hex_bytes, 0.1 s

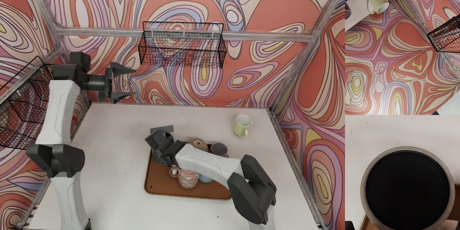R -42 720 430, -14 73 67, 98 0 20, 40. L -138 367 509, 96 21 17, -1 -60 80, 74. Camera 790, 0 72 69, 100 1 0

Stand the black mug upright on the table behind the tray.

8008008008008008007D4800800800800800800002
